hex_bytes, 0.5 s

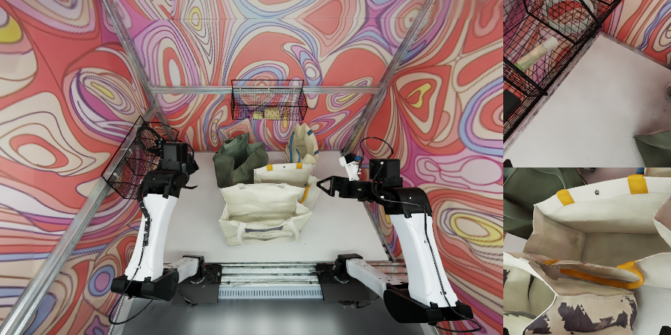R 275 545 359, -54 62 57, 83 50 25, 92. L -291 517 431, -42 59 69, 83 -6 56, 92. Camera 893, -1 77 63, 100 1 0

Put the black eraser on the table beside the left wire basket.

80080080080080080000084C7C87B38347E17D9000
